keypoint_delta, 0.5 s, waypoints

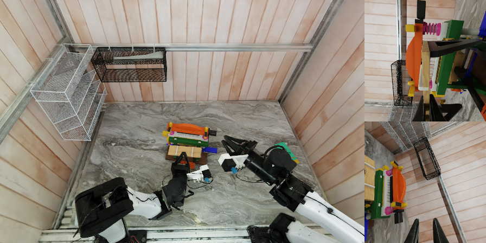R 157 575 381, -68 2 73, 28 -92 28, 19. L 10 709 398, 16 -1 99, 9 100 -1, 6. Camera 887, 0 78 63, 100 0 0

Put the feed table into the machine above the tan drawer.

R500500500499504499501496501 L503531520498496501503507500
